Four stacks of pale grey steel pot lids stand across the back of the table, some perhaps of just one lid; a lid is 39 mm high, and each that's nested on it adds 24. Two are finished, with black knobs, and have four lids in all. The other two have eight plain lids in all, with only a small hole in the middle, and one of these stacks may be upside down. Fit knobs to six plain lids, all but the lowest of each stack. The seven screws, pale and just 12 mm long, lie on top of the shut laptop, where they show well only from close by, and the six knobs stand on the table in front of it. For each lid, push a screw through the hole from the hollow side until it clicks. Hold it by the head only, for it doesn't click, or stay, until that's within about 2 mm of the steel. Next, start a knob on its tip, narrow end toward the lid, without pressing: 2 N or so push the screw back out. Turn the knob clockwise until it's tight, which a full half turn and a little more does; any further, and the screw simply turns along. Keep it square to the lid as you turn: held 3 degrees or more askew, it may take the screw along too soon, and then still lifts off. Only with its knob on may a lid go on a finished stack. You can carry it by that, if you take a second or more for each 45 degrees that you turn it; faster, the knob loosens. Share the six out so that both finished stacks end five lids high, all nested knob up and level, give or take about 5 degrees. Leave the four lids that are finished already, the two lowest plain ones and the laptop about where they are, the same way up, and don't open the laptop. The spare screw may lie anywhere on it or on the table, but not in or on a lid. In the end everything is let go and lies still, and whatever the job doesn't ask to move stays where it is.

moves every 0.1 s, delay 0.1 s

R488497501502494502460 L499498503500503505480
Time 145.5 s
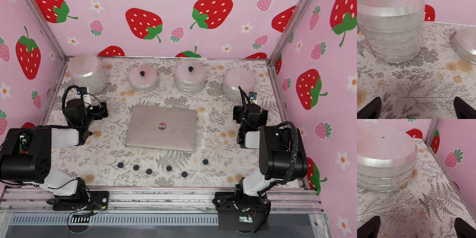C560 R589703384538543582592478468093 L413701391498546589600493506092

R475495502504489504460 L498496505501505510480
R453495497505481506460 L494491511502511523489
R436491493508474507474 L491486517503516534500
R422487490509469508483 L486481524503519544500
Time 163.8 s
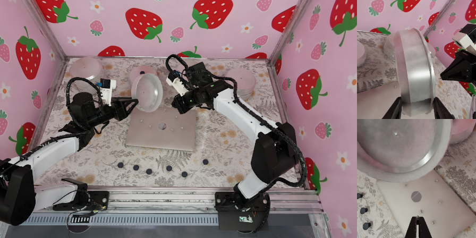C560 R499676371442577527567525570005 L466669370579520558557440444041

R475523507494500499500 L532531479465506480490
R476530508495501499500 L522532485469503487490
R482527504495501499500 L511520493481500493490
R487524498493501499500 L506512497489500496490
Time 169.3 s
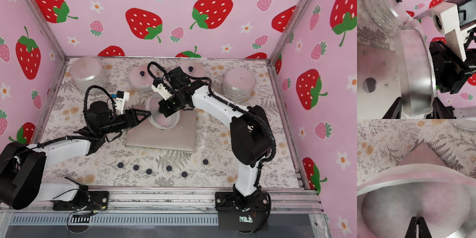C560 R486691372444581516566532568005 L476680362586524544539412473041

R502500499
R502500499
R501501499
R500502500499499499500
R498504500
R496505501
R496506501
R495505501
R496505500
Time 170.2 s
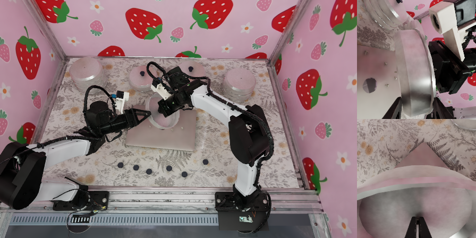C560 R485691373445582516566532568005 L476680362586524545539412473041

R497504500
R497503500
R498503500
R498503500
R498503500
R498503500
R498502500 L501498500
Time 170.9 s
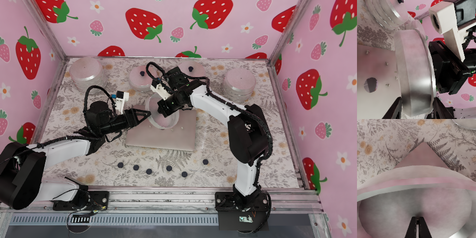C560 R485692373445582515566531568005 L476681362586525545539412474041

R498501500 L501497500
L501497500
L501497500
R499502499 L501497499
R499502499499499501500 L501497500
R499503499496497501500 L501497500
R498502499494495502500 L501497500
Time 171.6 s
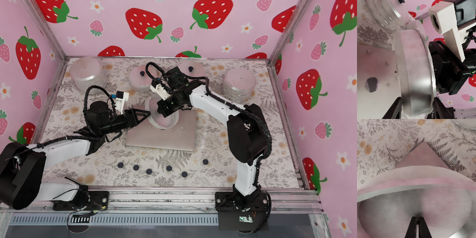C560 R485692373445582515566532568005 L476681363585525545540412475041

R499502498493494503500 L502497499
R501502497493494504500 L503497498
R502502496496496505500 L504497497
R502502496499498505500 L504497497
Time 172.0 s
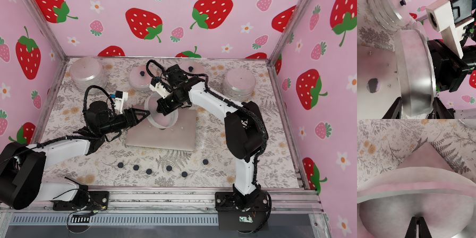C560 R484692374443581510563536569005 L475681363585526546540412475041

R502502496500499504500 L503497497
R502501496500499503500 L503497498
R502499497 L503495498
R502499497 L503495499502502499490
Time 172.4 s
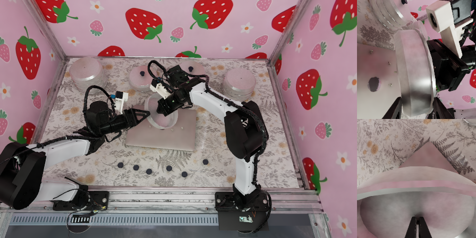C560 R484693373441580508562538569005 L475682363585526546541412476041

R502499497 L503495498502502499490
R502499497 L503495499
R502499497 L503495499
R502499497 L503495499
R502499497501500502514 L503495499
R502499497501500502514 L503495499
R502498496500499502508 L503495498
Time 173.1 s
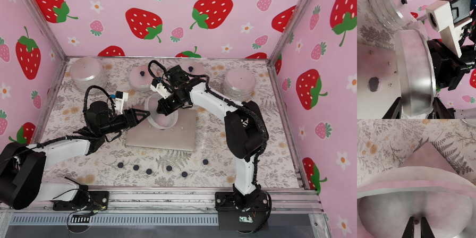C560 R484693374441580509562538569014 L475682363585526546541412476041

R499497493 L503495499
R499497493 L503495499
R499497493 L503495499
R500497493 L503495499
R500497492 L503495499
R501497490498498501500 L503495499
R503497488497498501500 L503495499
R506494486496498501500 L503495499
R509491484495498501500 L503495499
R515484481494498501500 L502495499
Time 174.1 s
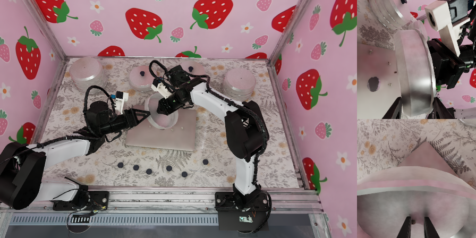C560 R485694374441580509563538568018 L476681363585526545540412476041

R520478479494497501500 L501496500
R529468477494497500500 L499498502
R537461477495498499500 L496501504
R546452475498496495500 L493505507498495502490
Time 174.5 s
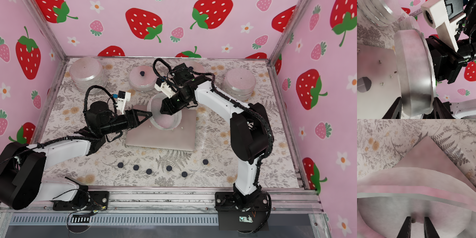C560 R489689371442581506562540567018 L478678360589521540535411469041

R553446473501495491500 L491513509496493504490
R556442465509485486530 L490524508492492506490
R559444455515476482530 L490530506489493506490
R560463446521466477516 L491530505489493506490
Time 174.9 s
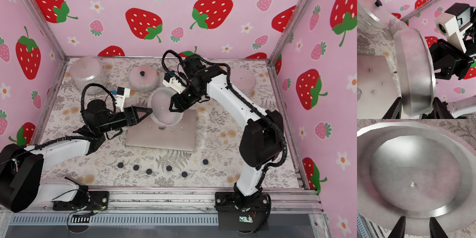C560 R501676366448585506560532573039 L479672361590515541532413463041

R562481442525459474500 L493528503490495506490
R557508446526457474500 L494525501491496505490
R550529451526456474500 L496519498493498503490
R544547458522459476500 L497512497495500502490
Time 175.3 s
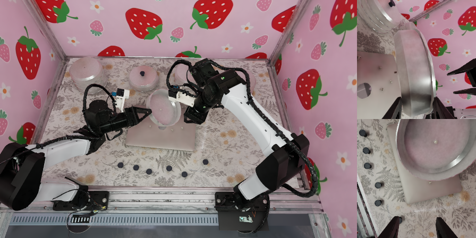C560 R515671350465593511533501595047 L477678363587522545537412470041

R538554465521462479500 L499505498
R532559472518466483500
R528562475516469485500 L502498499
R522558481512475489500 L502497499
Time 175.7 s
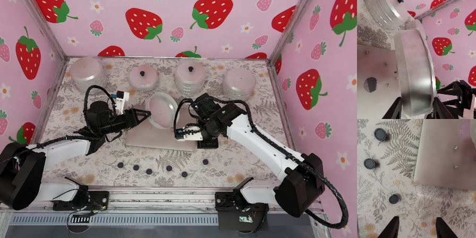C560 R526692335482597513493485599047 L476680362586525545539412474041

R518554483509480491500 L502497499
R514537486504487495500 L502496499
R512524485500491497500 L502497499
R508508491500495500500 L501497500
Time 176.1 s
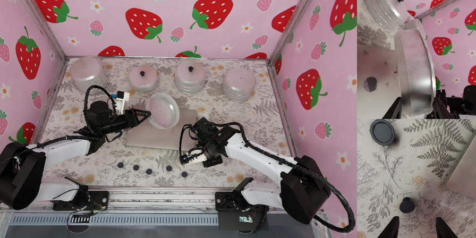C560 R531710327490599513471484595047 L476681362586525544539412474041

R506502493 L501497500
R505499494 L501497501
R506499493 L501497501
R507500493 L501497501
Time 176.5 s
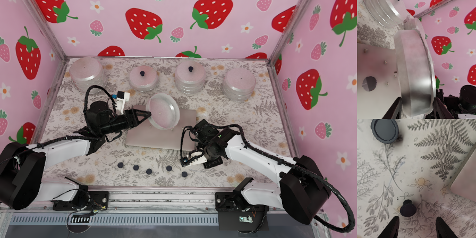C560 R531711327490598514469483594047 L477681362587525543539412474041

R507500492 L500497501
R506500493 L500497501
R505501494 L500497501
R504501495497500499500 L500497501
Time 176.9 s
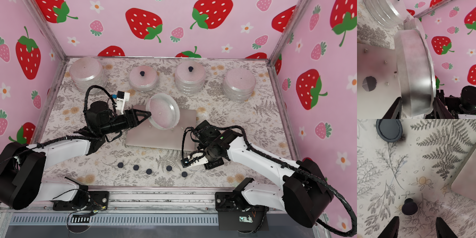C560 R532711327489598515468482593047 L477681362587525543539412474041

R503501496 L500497501
R501501498 L500498501
L500498501
L500498501
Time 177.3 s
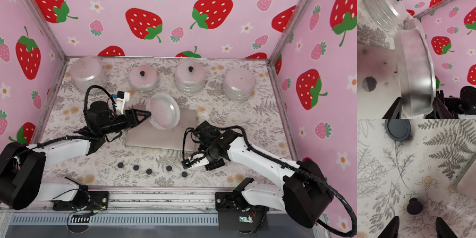C560 R533711325489599513467484593047 L477680362587525543539412473041

L500498501
hold
hold
hold
hold
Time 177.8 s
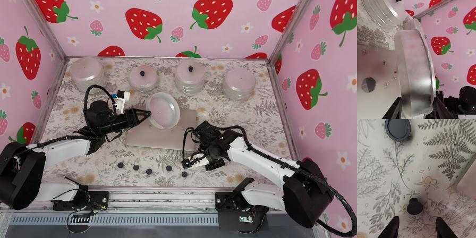C560 R533711325489599512467485593047 L477680362587524544538412473041

hold
R501505500497501497500
R501510501494502495500
R502516502490502492500
R501517505490502491500
R497512507493502494500
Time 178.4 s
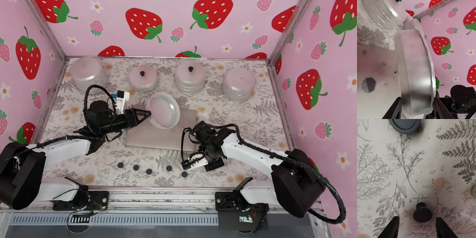C560 R535716324497600503468496595047 L477680362587524544538412473041

R496507506496501496500
R495501506
R495497507
R495496506
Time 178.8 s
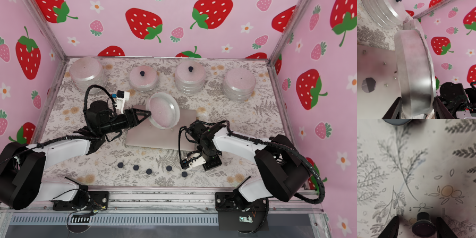C560 R535720324503600496468505595047 L477680362587524544538412473041

R495496506
R496496505
R496496505
R497497504
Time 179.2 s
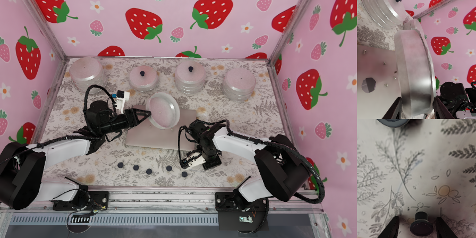C560 R534720325502600497468504595047 L477680362587524544538412473041

R498499502
hold
hold
hold
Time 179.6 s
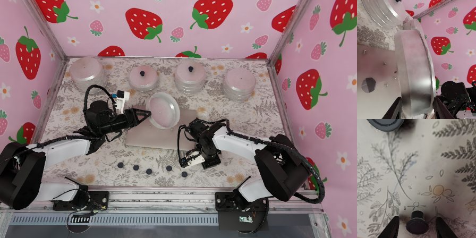C560 R534719326502600497469503595047 L477680362587524544538412473041

hold
R500500501500500500468
R500500501500500500468 L500500500500499500490
R500500501500499500483 L499501502502498501490
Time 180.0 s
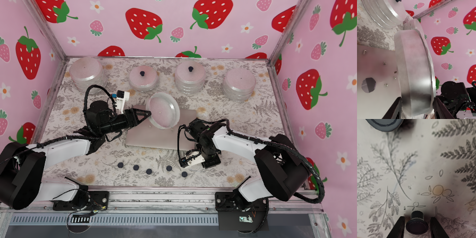C560 R534719326502600497469503595028 L477680362587524544538412473041

R500500500500499500494 L498502504503497502490
R500500500500499500494 L499503504511498507490
R500500500500499500494 L500504504518499512490
R500500500500500500504 L501505503528501519490
